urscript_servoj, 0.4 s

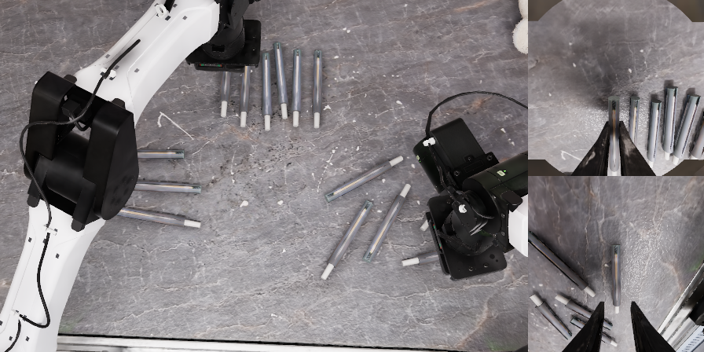R joints 25 77 41 -56 6 104, 178 -241 57, 1 -10 -99, -98 -19 1, 35. L joints -29 147 131 -65 -5 -25, 475 60 32, 18 0 -98, -6 -100 -1, 13. Camera 6 13 838, 33 -1 -94, -2 -100 0
servoj([0.4322, 1.3436, 0.7165, -0.9741, 0.0982, 1.8089]) # right
rq_move(161) # right
servoj([-0.5010, 2.5726, 2.2924, -1.1380, -0.0906, -0.4372]) # left
rq_move(220) # left

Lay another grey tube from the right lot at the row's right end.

servoj([0.3044, 1.3798, 0.6253, -0.8276, 0.1045, 1.6632]) # right
rq_move(158) # right
servoj([-0.5019, 2.5682, 2.2323, -1.0816, -0.0860, -0.4365]) # left
rq_move(255) # left
